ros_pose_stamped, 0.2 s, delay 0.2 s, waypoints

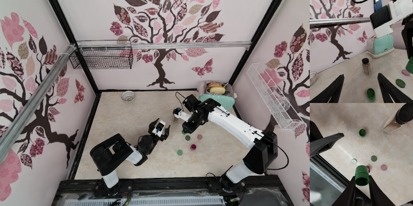R 256 -107 182, 6 22 -97, 71 -70 -11, 29. L 304 22 175, 85 -53 3, -52 -83 -20, 71. Camera -125 74 890, 64 -1 -77, -2 -100 -1
right_pose: {position: {x: 0.2556, y: -0.1074, z: 0.1815}, orientation: {x: -0.919, y: -0.377, z: -0.071, w: 0.089}}
right_gripper: {position: 0.0293}
left_pose: {position: {x: 0.3041, y: 0.0221, z: 0.1745}, orientation: {x: 0.647, y: -0.260, z: 0.705, w: 0.129}}
left_gripper: {position: 0.0712}

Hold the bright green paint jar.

right_pose: {position: {x: 0.2790, y: -0.1490, z: 0.2307}, orientation: {x: -0.905, y: -0.399, z: -0.102, w: 0.107}}
right_gripper: {position: 0.0198}
left_pose: {position: {x: 0.2842, y: -0.0310, z: 0.1984}, orientation: {x: 0.586, y: -0.303, z: 0.737, w: 0.150}}
left_gripper: {position: 0.0721}
